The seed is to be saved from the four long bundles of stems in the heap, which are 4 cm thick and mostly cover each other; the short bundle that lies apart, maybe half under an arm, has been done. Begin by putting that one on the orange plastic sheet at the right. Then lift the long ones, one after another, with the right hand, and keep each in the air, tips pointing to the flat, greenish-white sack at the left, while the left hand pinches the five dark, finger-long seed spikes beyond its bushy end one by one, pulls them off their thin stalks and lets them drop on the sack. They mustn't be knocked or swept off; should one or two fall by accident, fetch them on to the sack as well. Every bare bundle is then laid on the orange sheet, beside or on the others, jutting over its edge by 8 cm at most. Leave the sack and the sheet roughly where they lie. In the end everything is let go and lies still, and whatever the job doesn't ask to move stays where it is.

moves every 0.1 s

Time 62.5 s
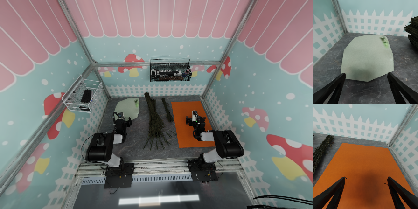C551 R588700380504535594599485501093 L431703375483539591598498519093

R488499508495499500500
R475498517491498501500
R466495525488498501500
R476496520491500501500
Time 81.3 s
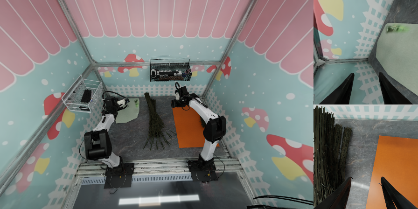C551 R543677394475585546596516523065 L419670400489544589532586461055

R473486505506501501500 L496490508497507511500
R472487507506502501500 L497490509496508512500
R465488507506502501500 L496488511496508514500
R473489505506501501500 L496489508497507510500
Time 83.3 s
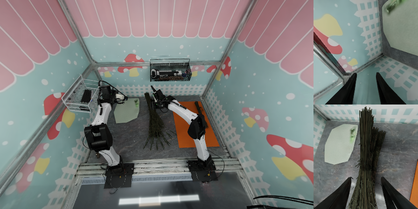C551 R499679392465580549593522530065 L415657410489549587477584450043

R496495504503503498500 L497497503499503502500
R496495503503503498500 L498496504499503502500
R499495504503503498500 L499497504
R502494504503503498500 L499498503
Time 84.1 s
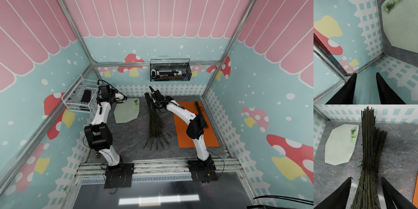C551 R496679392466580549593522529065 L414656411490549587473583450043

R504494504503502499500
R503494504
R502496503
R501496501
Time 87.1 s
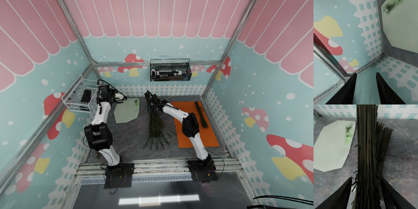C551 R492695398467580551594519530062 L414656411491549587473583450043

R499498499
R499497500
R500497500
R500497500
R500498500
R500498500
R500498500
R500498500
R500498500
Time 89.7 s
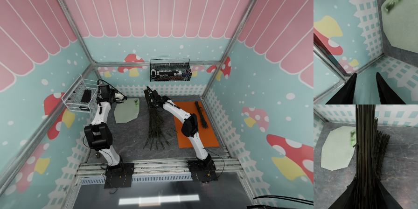C551 R492684398467579551593520530038 L414656411491549587473583450043

hold
hold
hold
hold
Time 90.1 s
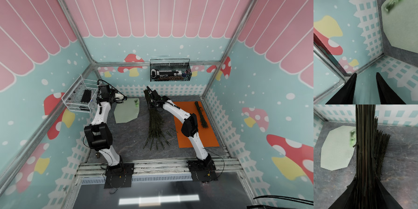C551 R492684398467580551593520530038 L414656411491549587473583450043

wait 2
R510494497500507505490
R519489494499514509490
R530480494500521513490
R534455502505525518490
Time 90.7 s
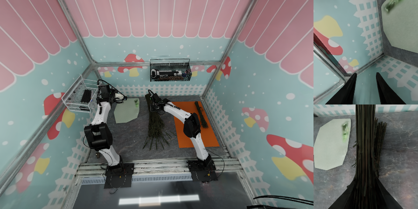C551 R497691394471583548596522518038 L414656411491549587473583450043

R540443510508528520490
R541441516510529520490
R529454514509521515490
R529462514509520513490
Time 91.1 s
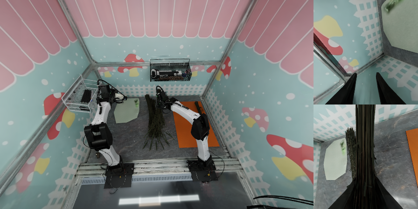C551 R509681398474577559594534496038 L414656411491549587473583450043

R532467514508520512490
R529469511507518510490
R533462515509520511490
R537458519511521511490
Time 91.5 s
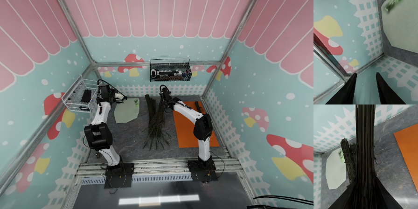C551 R517679401481574564590540481038 L414656411491549587473583450043

R534461516510519510490
R537462518510520510490
R538463520511521510490
R532466517510519509490
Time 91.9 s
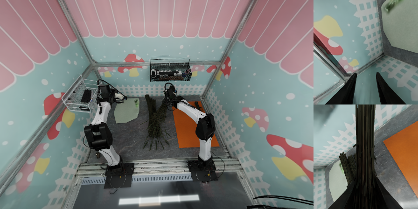C551 R528675407489571570583545467038 L414656411491549587473583450043

R535464519511521509490
R536462522512523509490
R529462519512519508490
R529462523514521509490
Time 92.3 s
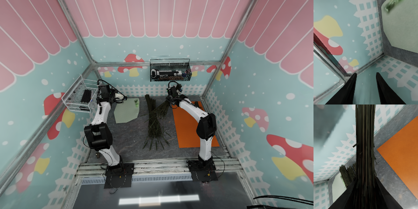C551 R536672411499568574574550456038 L414656411491549587473583450043

R530467526514523509490
R528471529515525510490
R526475532516527510490
R519482530517528510490
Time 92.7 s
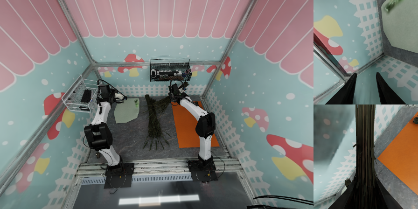C551 R545667419513560579559560446038 L414656411491549587473583450043

R512486526518528511490
R503488522520527511490
R496487518522526511490
R482488511525524512490
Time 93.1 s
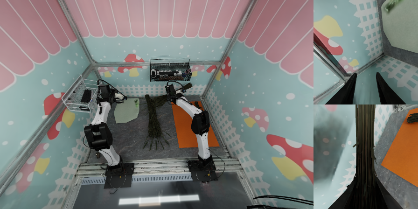C551 R546670425527552581543568441038 L414656411491549587473583450043

R473489507527523512490
R468490502527522512490
R466491499528521511490
R474488498525518510490
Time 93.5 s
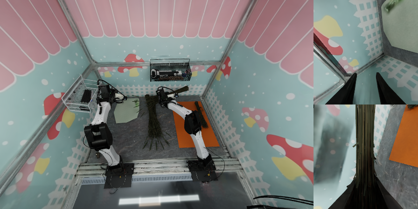C551 R532675426538537585529582451038 L414656411491549587473583450043

R476487495524516509490 L507498500
R478485494522515508490 L514496501
R480485494521514508490 L517494501
R481487493519512507490 L519493500
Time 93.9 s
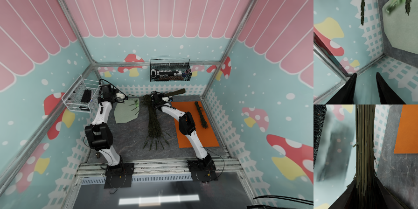C551 R523677424545526586521590462038 L417655412491549587473583451043

R487488493515510506490 L513495499
R496486496512508505490 L511497497
R502484498510506505490 L512496497
R505483499508505504490 L513496497
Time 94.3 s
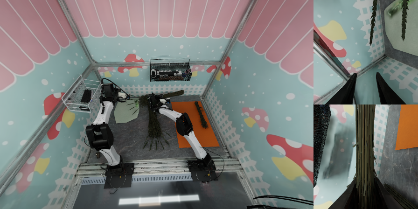C551 R519677423548521585518593468038 L421654413490548587473583451043

R504485499507505503490 L513496496
R505487498505504503490 L511497496
R504487498505504503490 L510498495
R503488499504503502490 L511497496
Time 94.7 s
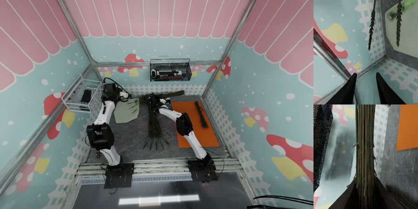C551 R520676423550519585516594469038 L424653413490548587473583451043

R502489499504502502490 L509497496
R501491500503501502490 L507497496
R500493500 L504498495
R500495500 L503499495
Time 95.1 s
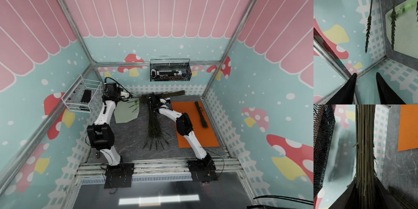C551 R521675423551517584515595472037 L425653413490548587473583451043

R500495500 L503499495
R500496500 L503499495
R500496500 L503499495
R500496500 L503498496
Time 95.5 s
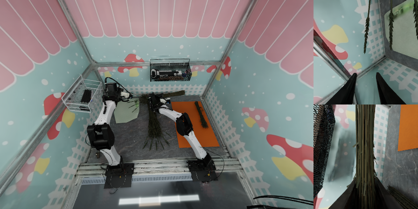C551 R521675423551517584515595472037 L425653413490549586473582450043

R500496500 L502497497
R500496500 L501496497
R500496500 L500494498
R500496500 L500494498
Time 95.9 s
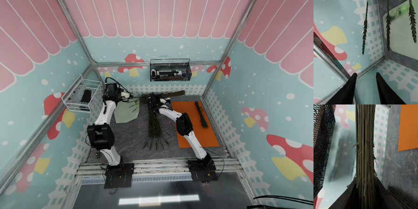C551 R521675423551517584515595472037 L426654412490550586473582449043

R500496499 L500495499
R500497499 L500496499
R500497499
R500497499
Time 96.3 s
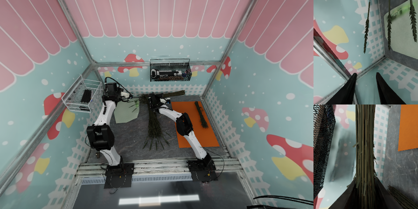C551 R521675423551517584515595472037 L426652412490549586473582450043

R500498500
hold
hold
R499502500
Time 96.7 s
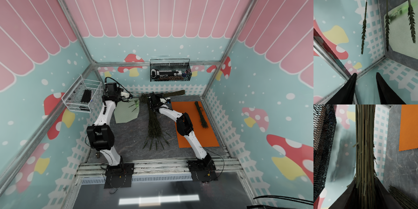C551 R521674423551517585514595473037 L426652412490549586473582450043

R499502500
R499502500
R499502500
R500502500
R499502500
R499502500 L507504510501499501500
R499502500 L514508519
L521512528503499501500
L522518534503498501500
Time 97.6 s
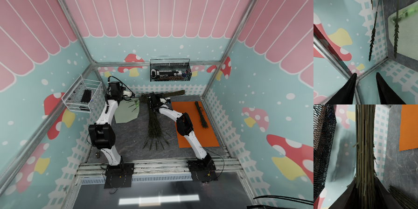C551 R521674423551517585514595472037 L431651416490546588472584453043

L524529528
L528532521
L520524514
L515522508500498500490
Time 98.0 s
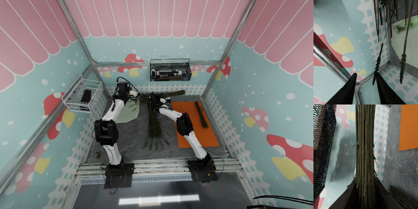C551 R521674423550517585514595473037 L441655421490544589472585455041

L509526504498498500490
L507526504498498500485
L507522504498499500490
L504519504498500500471
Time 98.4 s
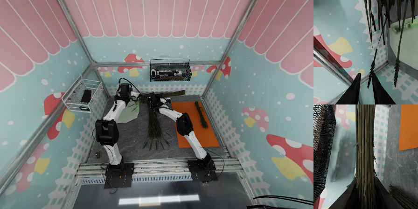C551 R521673423551517585513596473037 L442658420487545588472584453017

L504517505498501500476
R499503500498499498490 L504516505499501499492
R497505499497499497490 L505513506500501499494
R497505499497499497490 L505513506500501499494
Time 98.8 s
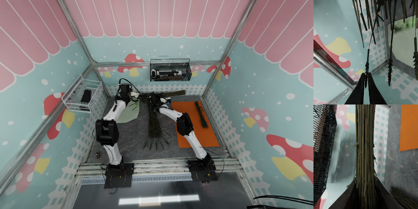C551 R521673423551517584512596474037 L441659420486546588472583452007

R497504499 L505511506500501499494
R497505500 L492505503
R496504500 L478498499
R495504501 L466493495500501498494
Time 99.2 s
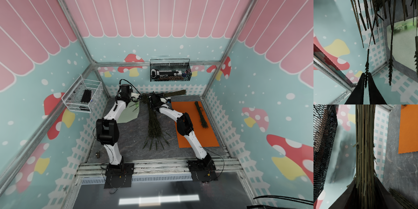C551 R522673423553517583516594471038 L442661421490547588473583452007

R495504501 L460490492499500499494
R496503501 L462489492
R498503502 L461491490495494499494
R500502503 L461493489491491496494
